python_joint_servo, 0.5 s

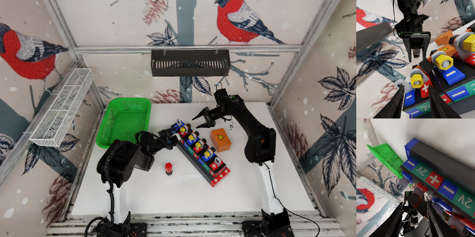R joints 16 142 136 -67 -56 61, 472 -32 148, -6 84 -55, -63 -46 -63, 41. L joints -18 114 42 73 36 41, 418 64 141, 59 -81 0, -62 -44 -65, 43. Camera -111 72 887, 64 -1 -77, -2 -100 0
right.servo_j([0.282, 2.473, 2.381, -1.169, -0.969, 1.064])
right.gripper.move(0.041)
left.servo_j([-0.306, 1.996, 0.735, 1.275, 0.633, 0.716])
left.gripper.move(0.043)

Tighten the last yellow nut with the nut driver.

right.servo_j([0.315, 2.442, 2.318, -1.093, -0.966, 1.106])
right.gripper.move(0.042)
left.servo_j([-0.306, 1.996, 0.735, 1.271, 0.633, 0.716])
left.gripper.move(0.042)
